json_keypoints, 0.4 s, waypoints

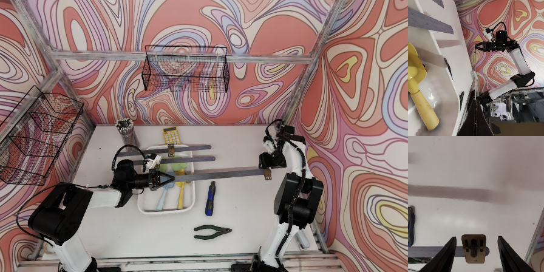R 403 -399 123, 19 13 -97, 13 -99 -10, 63. L 327 29 155, 13 -99 -10, -20 -13 97, 1. Camera -77 -74 910, 64 -4 -76, -3 -100 3
{"right": {"points": [380.1, -414.4, 239.4, 398.1, -358.2, 126.8, 408.6, -440.4, 118.3]}, "left": {"points": [311.6, 147.7, 167.5, 325.2, 28.0, 165.7, 329.5, 30.7, 144.9]}}

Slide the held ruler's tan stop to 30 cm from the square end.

{"right": {"points": [380.2, -414.9, 240.6, 398.8, -358.2, 128.2, 410.0, -441.5, 119.8]}, "left": {"points": [310.8, 145.8, 167.2, 324.5, 26.2, 164.7, 328.6, 28.8, 145.3]}}
